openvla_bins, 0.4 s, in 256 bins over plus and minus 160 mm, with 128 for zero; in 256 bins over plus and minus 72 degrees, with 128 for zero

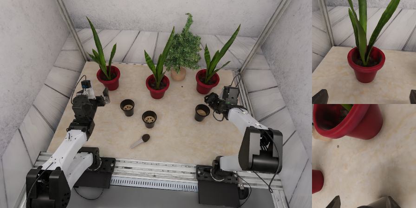R 301 -17 923, -17 -20 96, 72 64 27, 55. L -300 -73 828, -1 -73 68, 100 -2 -1, 95. Camera 881, 1 -55 -84

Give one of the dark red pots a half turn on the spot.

113 93 142 134 148 199 144 128 128 128 128 128 128 254
